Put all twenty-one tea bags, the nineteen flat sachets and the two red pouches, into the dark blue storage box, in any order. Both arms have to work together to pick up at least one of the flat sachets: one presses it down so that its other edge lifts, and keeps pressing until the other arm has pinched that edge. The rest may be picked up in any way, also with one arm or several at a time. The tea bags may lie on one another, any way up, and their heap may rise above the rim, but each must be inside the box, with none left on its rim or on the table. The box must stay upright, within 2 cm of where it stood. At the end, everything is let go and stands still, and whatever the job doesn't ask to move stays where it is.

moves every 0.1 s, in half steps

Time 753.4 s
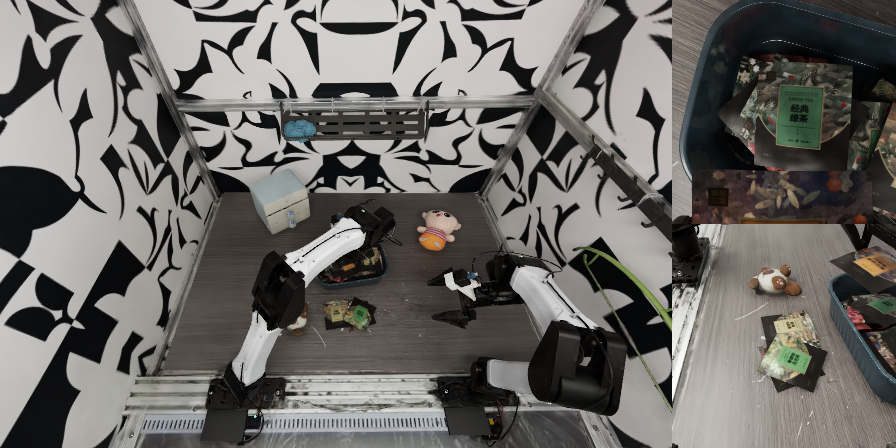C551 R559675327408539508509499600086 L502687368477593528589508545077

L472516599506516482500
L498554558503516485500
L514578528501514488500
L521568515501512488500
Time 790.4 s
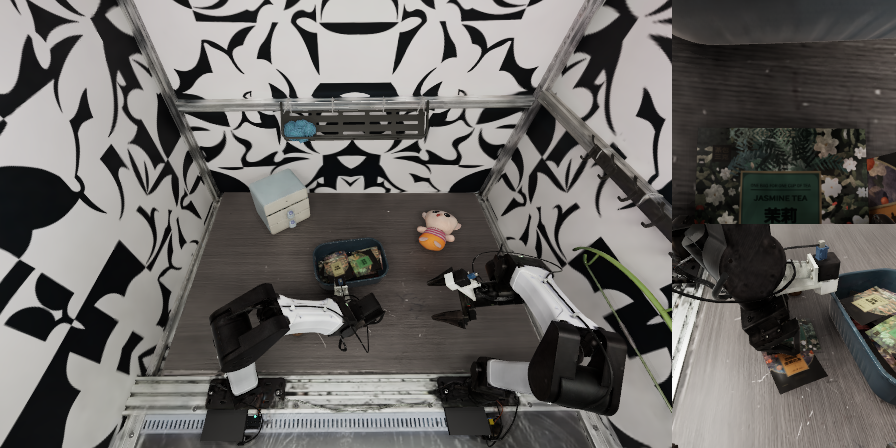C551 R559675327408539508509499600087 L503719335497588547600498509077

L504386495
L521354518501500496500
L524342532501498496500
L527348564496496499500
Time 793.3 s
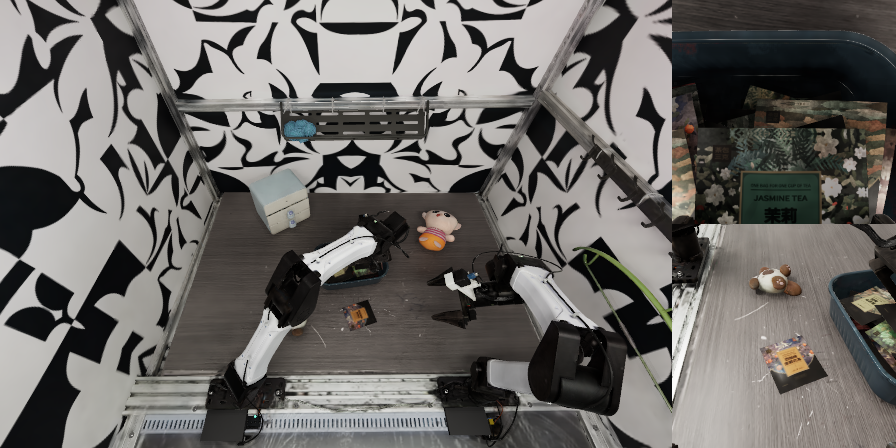C551 R559675327408539508509499600087 L522697374493592539599501514077

hold
hold
L498498499500500500514
L498498499500500500511
L498498499500500500507
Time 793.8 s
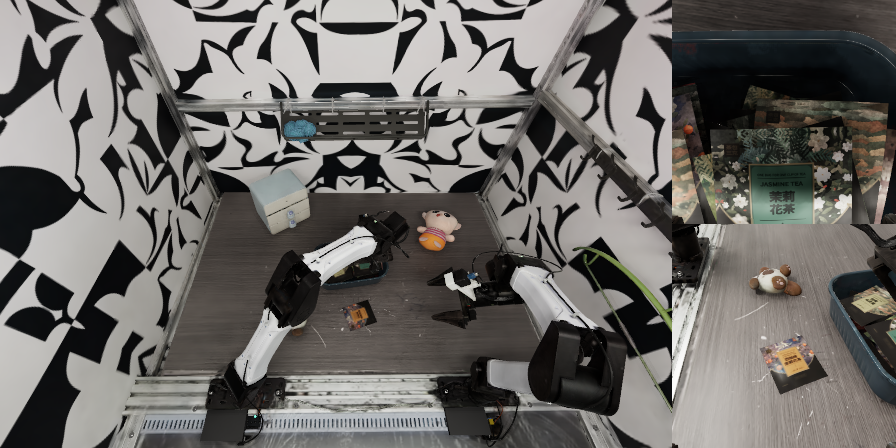C551 R559675327408539508509499600087 L522697374493592539599501514087

hold
hold
hold
L498466499
L498434496
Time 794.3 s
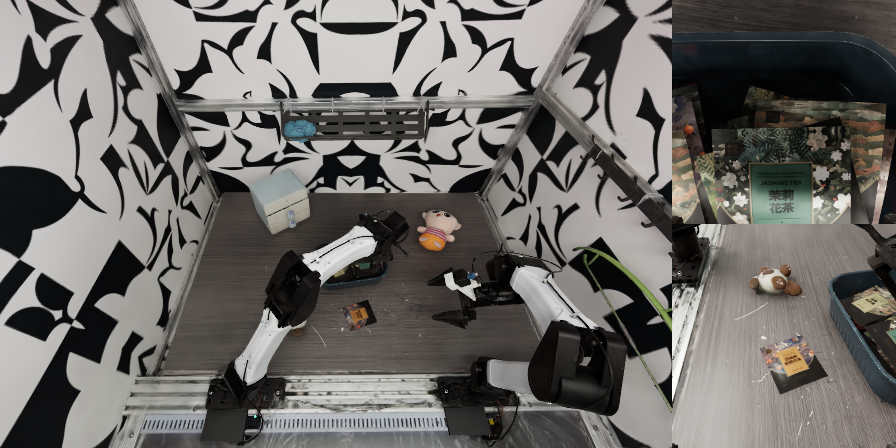C551 R559675327408539508509499600087 L522695374493592539599501514087

L495428476494522505500
L487448451483544513500
L475490415472572524500
L476510394467592525500
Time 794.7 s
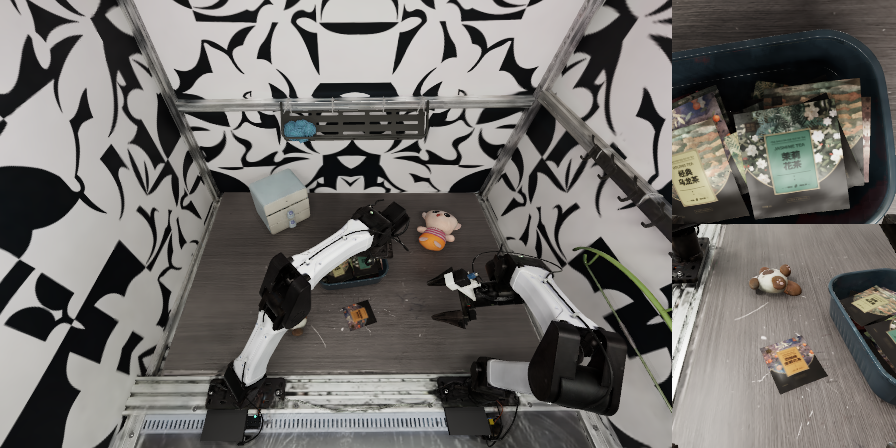C551 R559675327408539508509499600087 L519686370496593536600506495087

L480522381466606522500
L490522381467614515500
L500520381469618509500
L507520386472620504500
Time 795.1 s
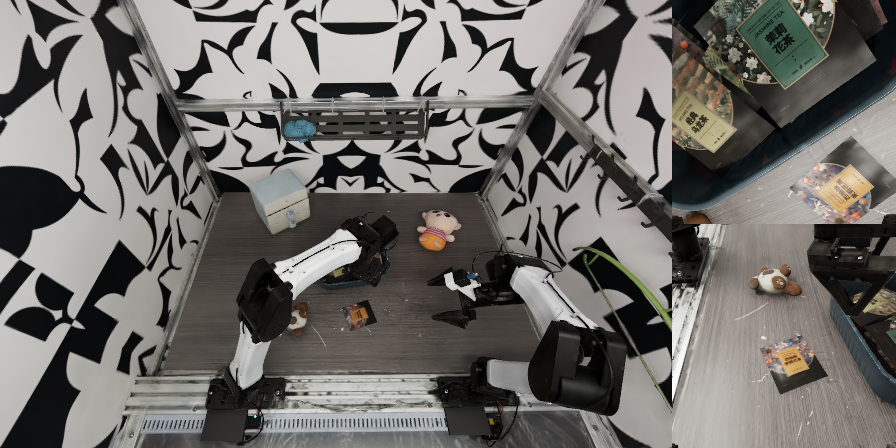C551 R559675327408539508509499600087 L513689353500598521584511446087

L506520390476618500500
L505520392478616493500
L507516409481598491500
L511512424485582489500
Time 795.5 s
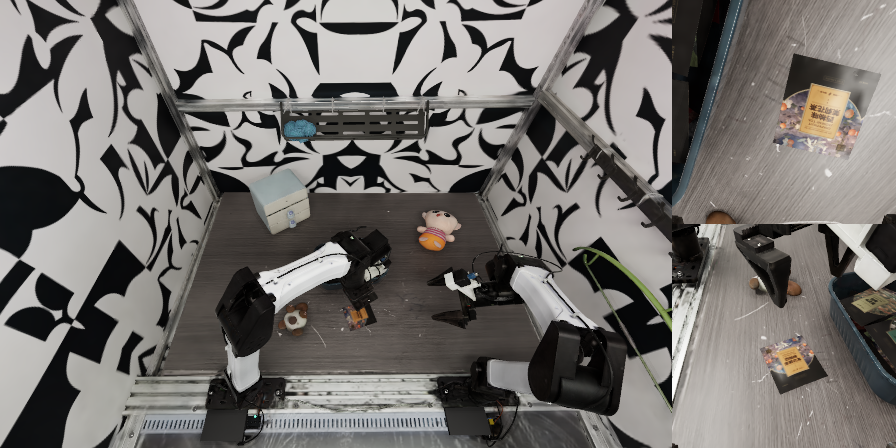C551 R559675327408539508509499600087 L511691340506599509551505414087

L518508451490556490500
L518508466491534491500
L517506477493520492500
L514508481494512495500
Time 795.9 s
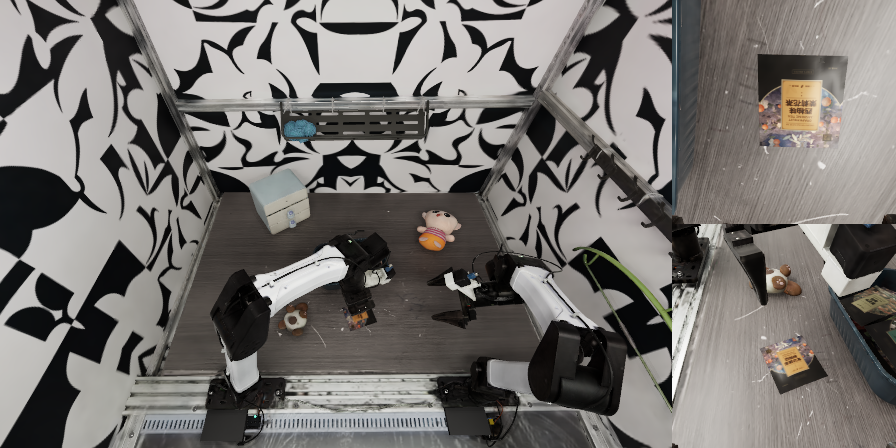C551 R559675327408539508509499600087 L512691337510599506533502406087

L511506481494508495500
L511506481494506495500
L509506481495506496500
L507502488
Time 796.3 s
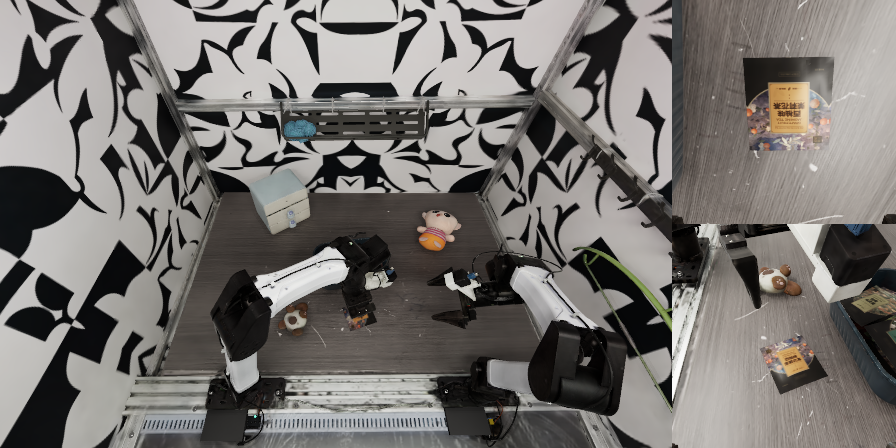C551 R559675327408539508509499600087 L513692335511599503529500404087

L505500494
hold
hold
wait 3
L502522504500498497500
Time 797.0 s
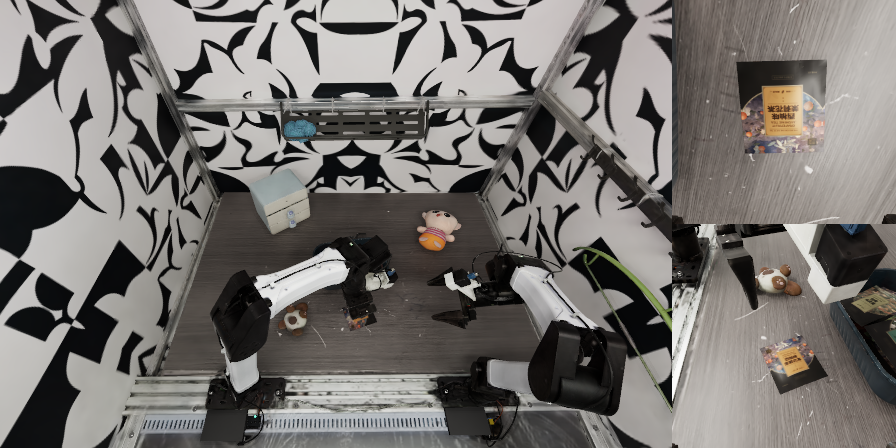C551 R559675327408539508509499600087 L513692334513599503529499404087

L507546508502496494500
L513578512504494488500
L522594521506492482500
L528584526508492479500
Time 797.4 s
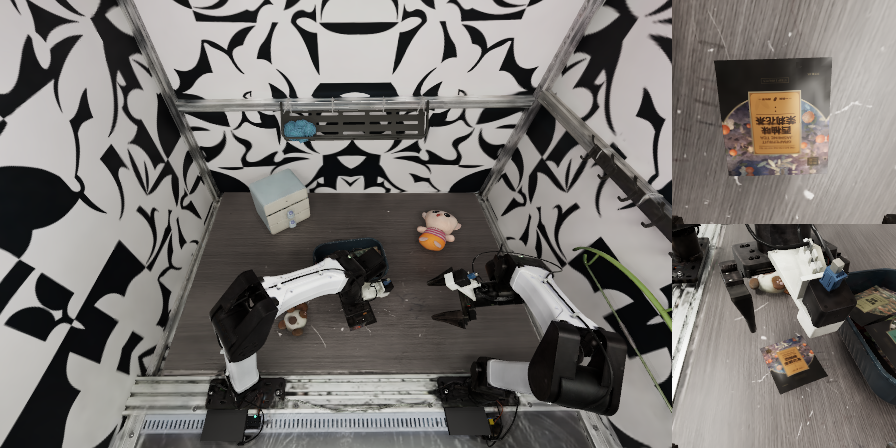C551 R559675327408539508509499600087 L512703333513599502528498404087

L536564532509492477500
L536544529509494481500
L529536521504494488500
L518536513502494494500
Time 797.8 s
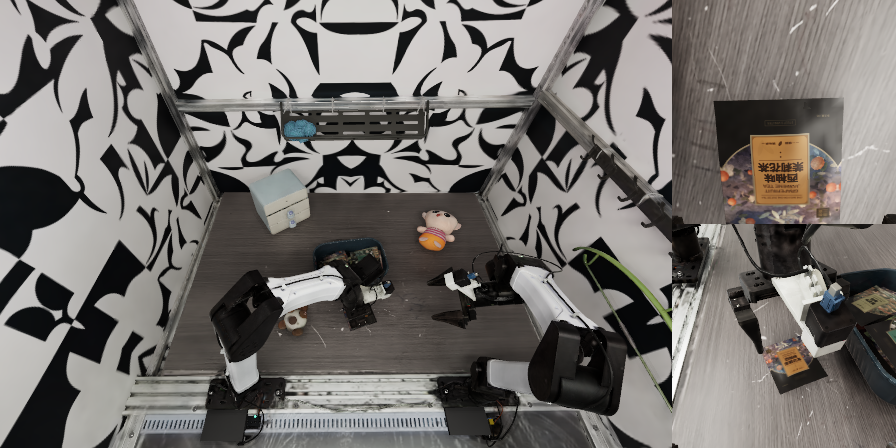C551 R559675327408539508509499600087 L517709335523597507528500404087

L511540505
L505538504
L502530504496496502500
L501526506496496502500
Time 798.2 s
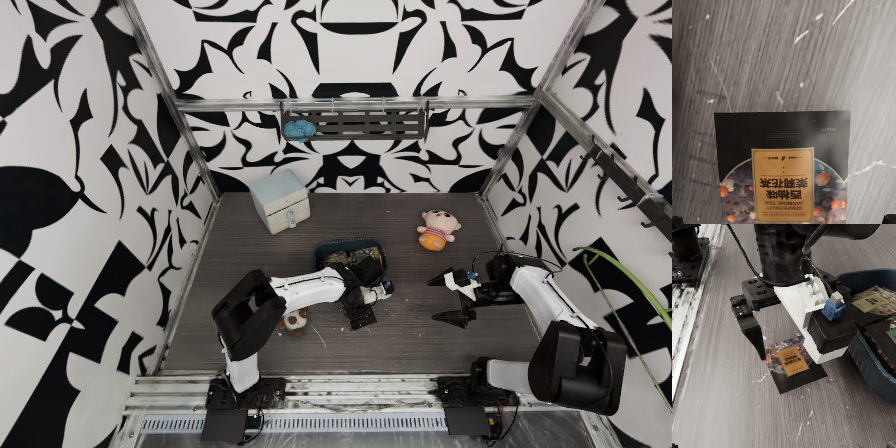C551 R559675327408539508509499600087 L517711335525597508529500404087

L499524504495496504500
L498524503495496504500
L496524502495496504500
L499518502498496503500
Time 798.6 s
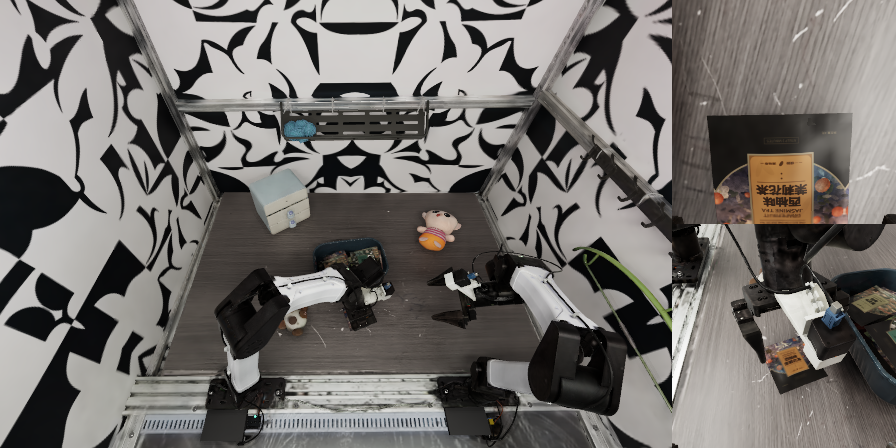C551 R559675327408539508509499600087 L517713335524597507529500404087

L499510502
L500504500
hold
hold
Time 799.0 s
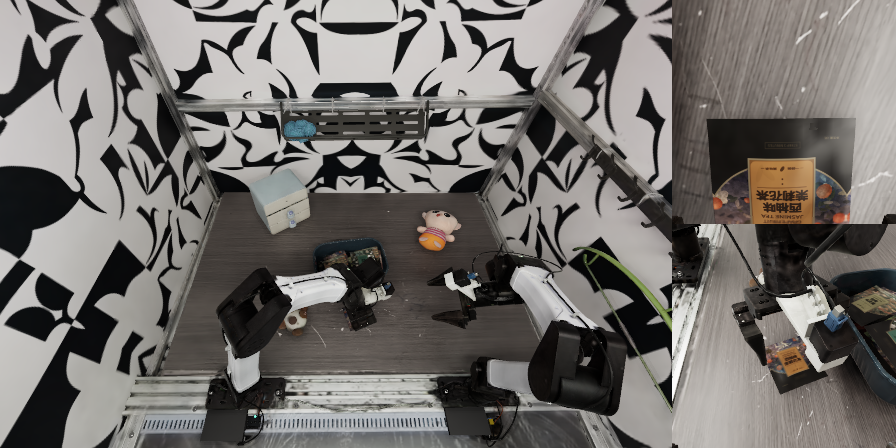C551 R559675327408539508509499600087 L518714335524597507530499405087

L497502500
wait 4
L499506502
L499510502
L499516502
L500518503
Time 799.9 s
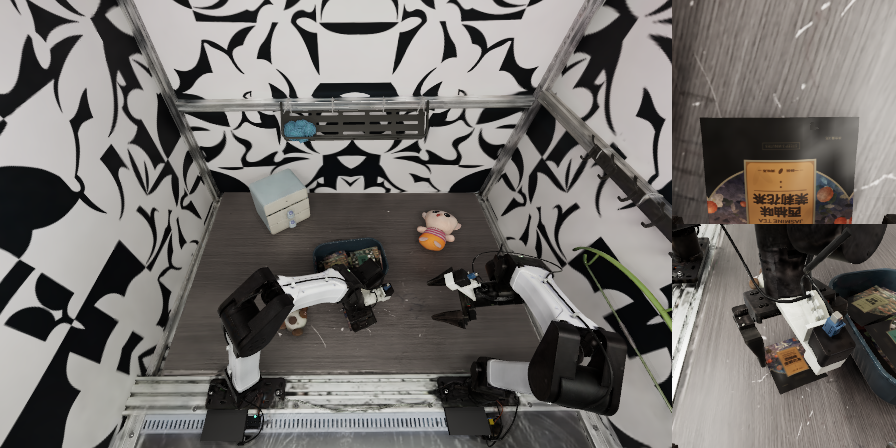C551 R559675327408539508509499600087 L517716335523597506531499405087

L502516504
L504514505
L504514505
L502514504
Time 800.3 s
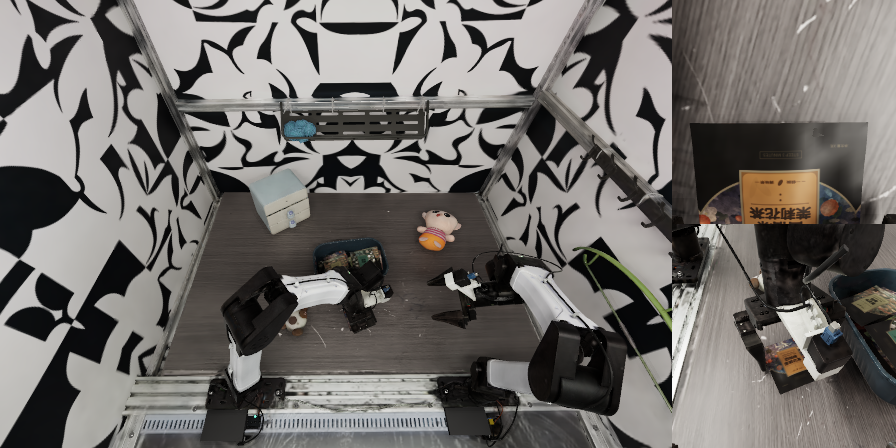C551 R559675327408539508509499600087 L517719335523597506531499405087

L502514504
L500514503
L500512503
L497512500
